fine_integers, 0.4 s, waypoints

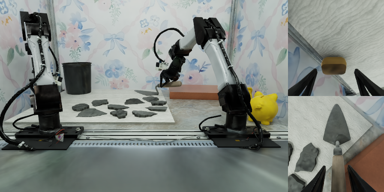R 519 -129 79, 36 39 -85, 73 -68 0, 54. L 365 511 48, 0 -1 -100, -53 -85 1, 88. Camera -598 2 275, 97 -1 -23, -1 -100 0
51886,-12864,7914,-25953,-11211,-7367,5420,36459,51130,4835,30122,-8679,-28,8829

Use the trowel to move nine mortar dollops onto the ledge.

52799,-12334,6596,-26016,-11155,-7556,5426,36760,51534,3446,30248,-8565,186,8806
